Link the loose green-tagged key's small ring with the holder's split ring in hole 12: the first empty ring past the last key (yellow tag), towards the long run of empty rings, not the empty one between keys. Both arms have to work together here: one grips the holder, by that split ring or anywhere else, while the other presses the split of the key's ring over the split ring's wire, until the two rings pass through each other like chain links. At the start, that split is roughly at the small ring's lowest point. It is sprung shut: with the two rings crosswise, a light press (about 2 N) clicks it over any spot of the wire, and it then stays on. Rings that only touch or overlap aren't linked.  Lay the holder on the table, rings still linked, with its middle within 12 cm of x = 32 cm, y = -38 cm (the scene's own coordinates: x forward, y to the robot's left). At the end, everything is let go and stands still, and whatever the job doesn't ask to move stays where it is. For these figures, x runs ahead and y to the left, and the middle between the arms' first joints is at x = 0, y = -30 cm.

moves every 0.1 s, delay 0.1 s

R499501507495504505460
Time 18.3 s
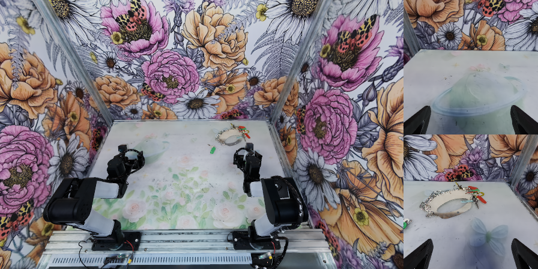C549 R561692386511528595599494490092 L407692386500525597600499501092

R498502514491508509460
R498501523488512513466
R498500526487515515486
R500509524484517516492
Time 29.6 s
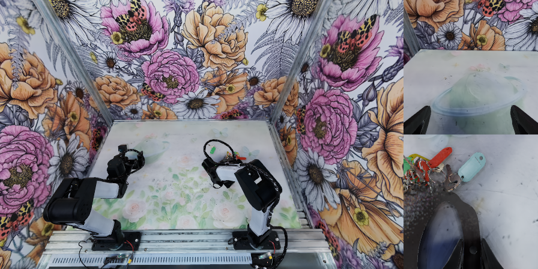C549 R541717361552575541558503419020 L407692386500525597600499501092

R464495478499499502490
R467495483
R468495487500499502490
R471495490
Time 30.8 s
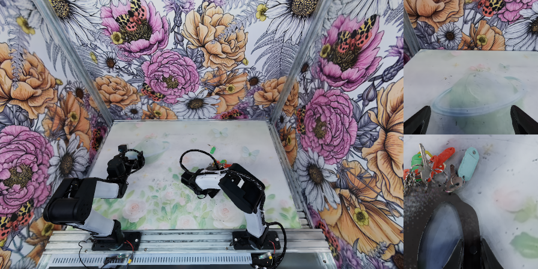C549 R521717350550575543562504421020 L407692386500525597600499501092

R483499499500498502490
R484499499
R486499500
R488499501
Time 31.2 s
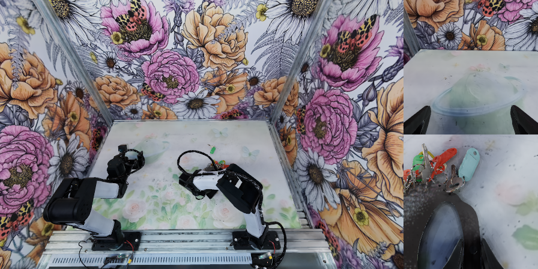C549 R519717350550575543562504422020 L407692386500525597600499501092

R490500501
R490499501
R490499501
R490500501
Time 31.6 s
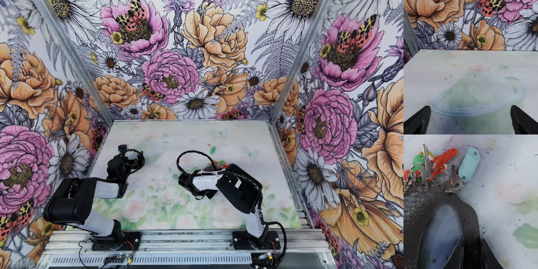C549 R518717349550575543562504422020 L407692386500525597600499501092

R491500501
R492500501
R493499501
R493500501
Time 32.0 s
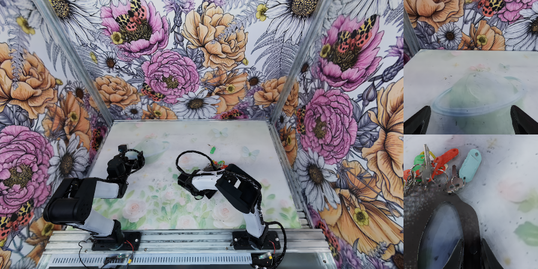C549 R518717349550575543562504422020 L407692386500525597600499501092

R493500501
R494500501
R496500501
R497499501
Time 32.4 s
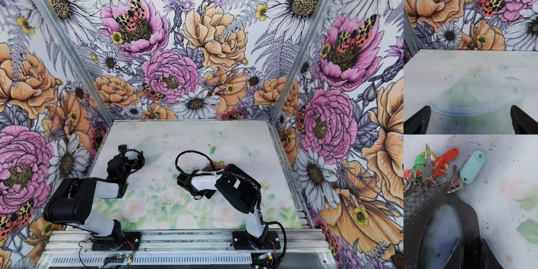C549 R516717349549576544563504422020 L407692386500525597600499501092

R498500501
R498500501
hold
hold
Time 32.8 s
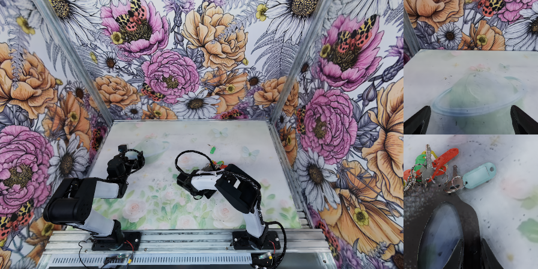C549 R516717350548576544563505422020 L407692386500525597600499501092

hold
hold
hold
hold
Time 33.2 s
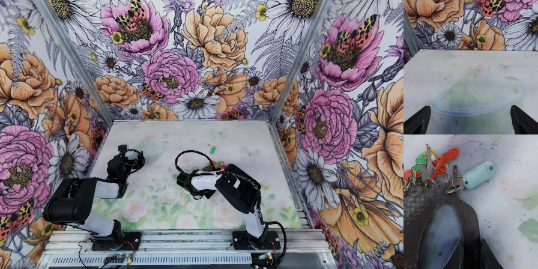C549 R516717350548576544563505422020 L407692386500525597600499501092

hold
hold
hold
hold
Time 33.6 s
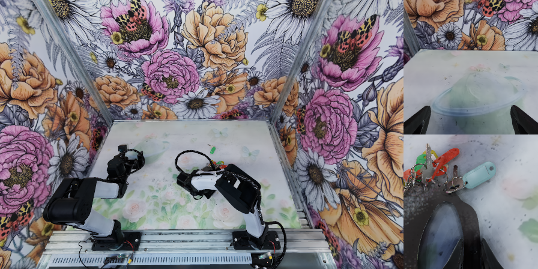C549 R516717350548576544563504423020 L407692386500525597600499501092

hold
hold
hold
hold
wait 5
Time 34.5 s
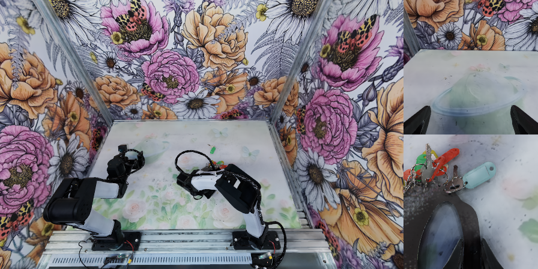C549 R516717350548576544563504423020 L407692386500525597600499501092

hold
hold
hold
hold
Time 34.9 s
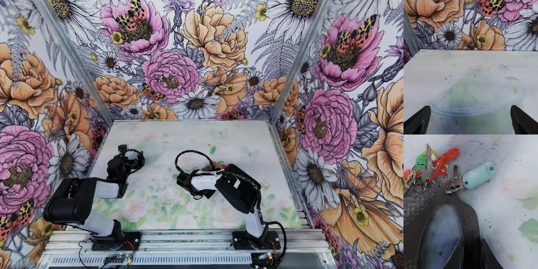C549 R516717350548576544563504423020 L407692386500525597600499501092

hold
hold
hold
hold
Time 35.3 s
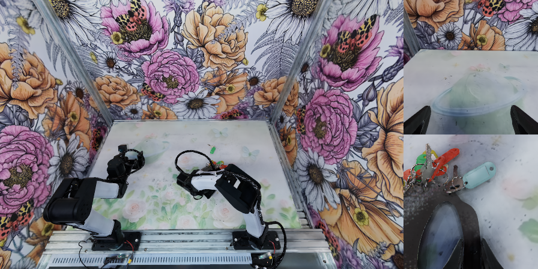C549 R516717350548576544563504423020 L407692386500525597600499501092

hold
hold
hold
hold
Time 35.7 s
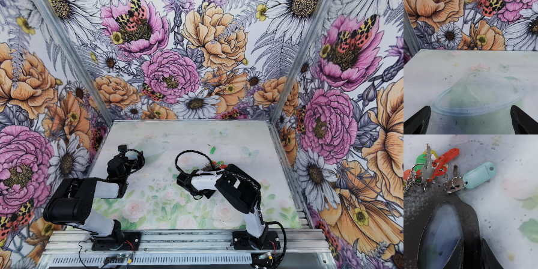C549 R516717350548576544563504423020 L407692386500525597600499501092

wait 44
R500496500500501500515 L500500500500500500460
R500493500500501500515 L500500500500500500460
R500484500500500500513 L500500500500500500466
R506477499 L500500500500500500487
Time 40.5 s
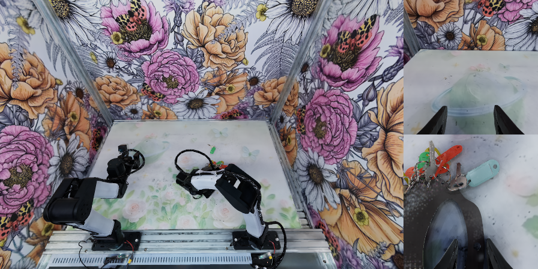C549 R514717350546578543563506423033 L407692386500525597600499501050

R508468502498497496500 L500500500500500500493
R511460505497495494500
R514461509494491492500
R519466511491488491500
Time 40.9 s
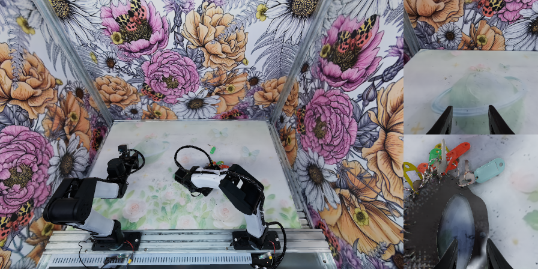C549 R511714350542581542565506424033 L407692386500525597600499501040

R522473513488484489500
R521477513485481489500
R518479514485478489500
R517479515484477490500
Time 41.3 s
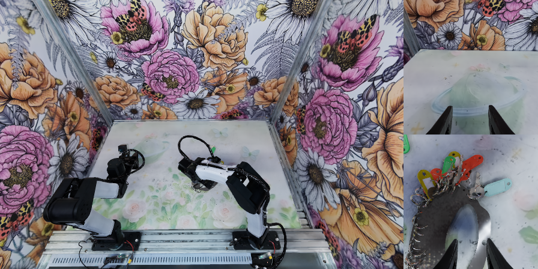C549 R513708355537586536575495434033 L407692386500525597600499501040

R517481515485476490500
R517481515485476491500
R517484515486475491500
R517486515486475492500
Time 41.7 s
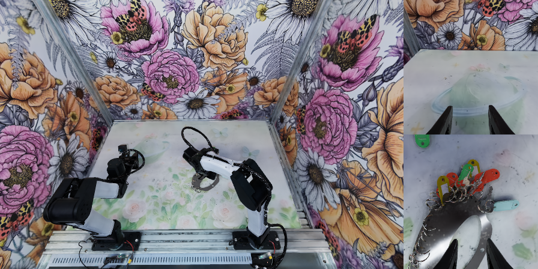C549 R514704361531590530588486454033 L407692386500525597600499501040

R517489515486474492500
R517491516486474493500
R517493515487474493500
R517494515487474494500
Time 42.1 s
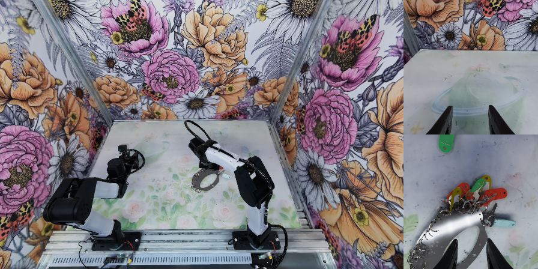C549 R516701368523594526596483478033 L407692386500525597600499501040

R516494515488473494500
R516495515489473495500
R516496515490472495500 L504500498499501500500
R515497515491472496500 L509500497499502500500
